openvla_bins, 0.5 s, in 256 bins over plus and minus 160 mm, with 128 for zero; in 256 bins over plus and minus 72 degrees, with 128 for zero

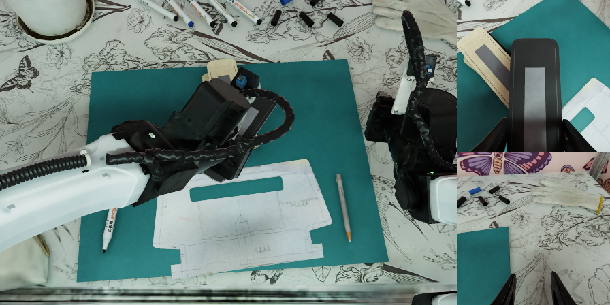R 280 -92 730, 11 -61 79, 99 11 -5, 37. L 6 -26 686, 35 -17 92, 83 51 -23, 55. Camera 712, 0 -39 -92

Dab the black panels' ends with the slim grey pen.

97 198 107 78 121 121 100 124 184 124 135 145 184 123
